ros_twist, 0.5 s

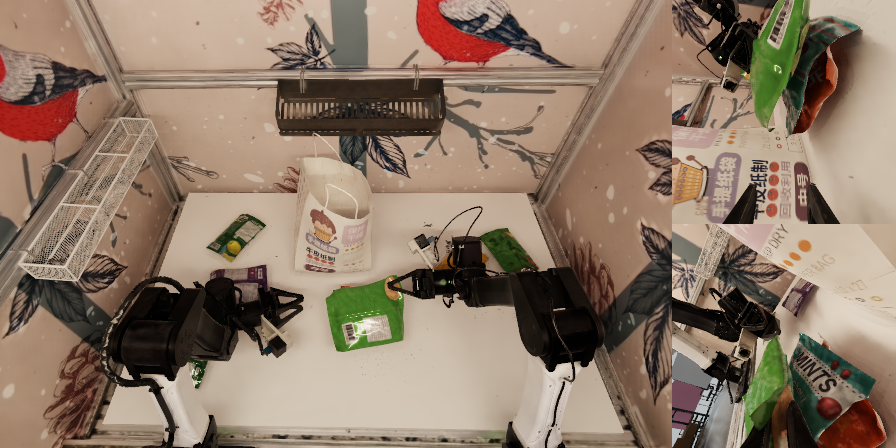R 359 -85 108, 0 99 -13, 55 -11 -83, 12. L 323 141 83, 35 -92 -18, -17 13 -98, 35. Camera -120 22 909, 64 3 -77, 2 -100 -2

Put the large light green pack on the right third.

right_twist: {linear: {x: -0.006, y: -0.003, z: 0.052}, angular: {x: 0.06, y: 0.15, z: -0.01}}
right_gripper: {position: 0.010}
left_twist: {linear: {x: 0.000, y: 0.000, z: 0.000}, angular: {x: 0.00, y: 0.00, z: 0.00}}
left_gripper: {position: 0.034}
